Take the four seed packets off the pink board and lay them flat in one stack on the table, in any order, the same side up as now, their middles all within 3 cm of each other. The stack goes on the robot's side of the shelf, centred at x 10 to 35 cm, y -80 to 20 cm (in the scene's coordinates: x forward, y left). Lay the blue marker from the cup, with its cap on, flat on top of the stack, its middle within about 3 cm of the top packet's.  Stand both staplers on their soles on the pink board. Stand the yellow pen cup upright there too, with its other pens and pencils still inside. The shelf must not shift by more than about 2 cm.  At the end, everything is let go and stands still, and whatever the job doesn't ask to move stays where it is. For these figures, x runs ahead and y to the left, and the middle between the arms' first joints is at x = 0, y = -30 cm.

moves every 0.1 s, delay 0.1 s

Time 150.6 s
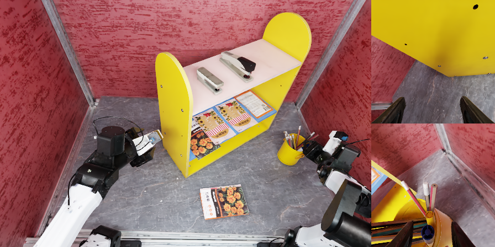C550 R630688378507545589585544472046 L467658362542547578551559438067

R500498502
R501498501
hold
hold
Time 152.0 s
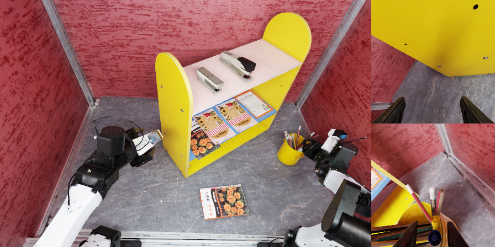C550 R629687380508543590585544472036 L467658362542547578551559438067

R499505498
R499505498
R499505498
R499504498
R499503499
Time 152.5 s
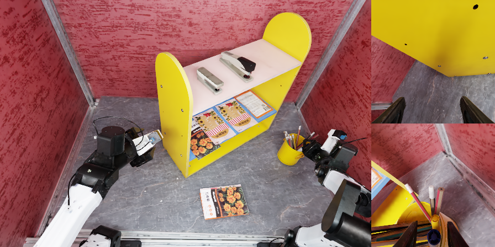C550 R629688379508543590585544472036 L467658362542547578551559438067

hold
hold
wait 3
R500500500500500500464
R500500500500500500464
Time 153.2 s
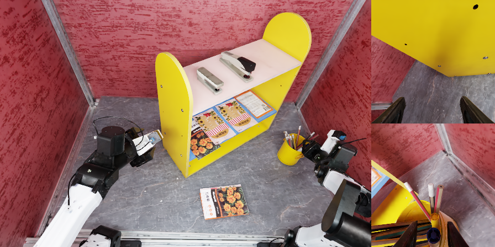C550 R628688379508543590585544472015 L467658362542547578551559438067

R500500500500499500486
R500500500500499500485
R500500500500499500485
R506489500
R511478499
R515468499
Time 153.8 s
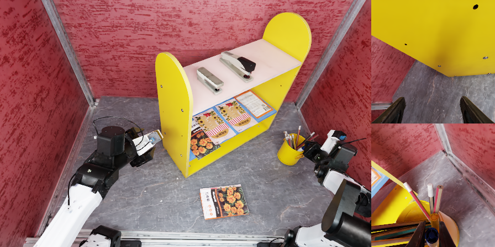C550 R629688379507544589585545471015 L467658362542547578551559438067

R518459499
R515452498501499496490
R511447497501499493490
R506441496500498488490
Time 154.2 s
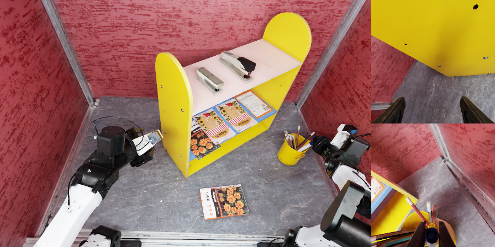C550 R634677380508544590585544471015 L467658362542547578551559438067

R504436496499499484490
R503435495498500482490
R503436493497501480490
R501458493497500486490
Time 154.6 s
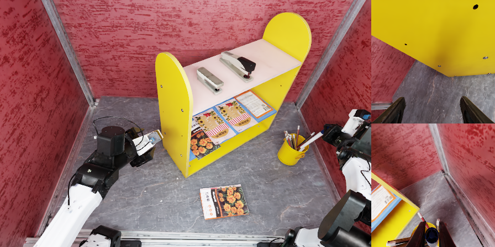C550 R637657381515540590591530472015 L467658362542547578551559438067

R499478492496500491490
R499495492496500496490
R499496493497501498490
R499492495
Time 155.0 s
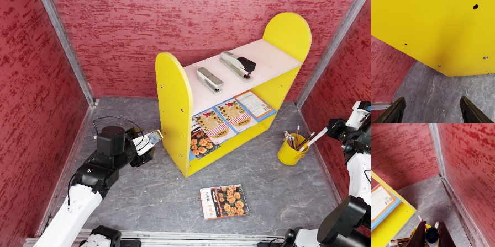C550 R637654380516543589593524471015 L467658362542547578551559438067

R499490496
R499488497501500497490
R499487499502500497490
R499490500
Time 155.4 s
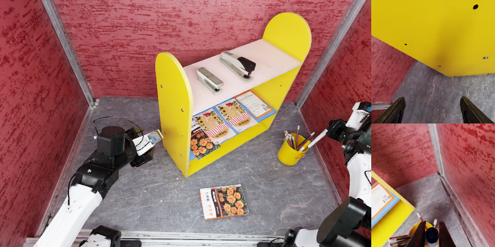C550 R637653379518543589593523470015 L467658362542547578551559438067

R499496500
R500500501
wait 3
R506496488496500498490
R512491474491500496490
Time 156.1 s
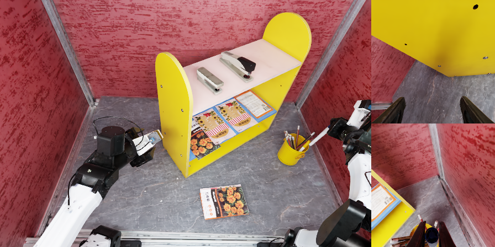C550 R636651379518542589593521471015 L467658362542547578551559438067

R516487465488501494490
R512489457485501495490
R502497453481500497490
R490511454477501501490
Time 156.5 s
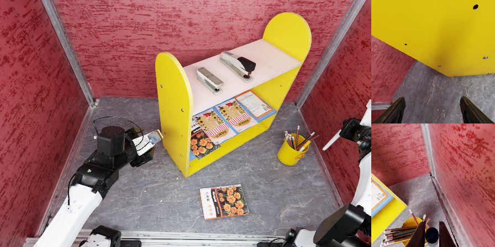C550 R642643369524549584594511467015 L467658362542547578551559438067

R482520455475502504490
R473530460474504507490
R466535466475506509490
R469532474480505509490
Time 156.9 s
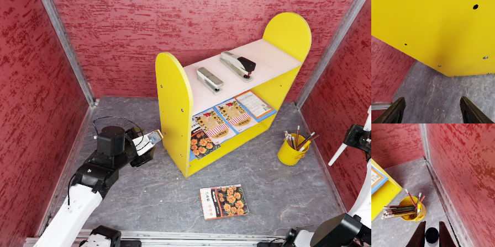C550 R635647358524566571593505464015 L467658362542547578551559438067

R470532478482507509490
R471532480483510510490
R465536482483510512490
R476531483486510510490
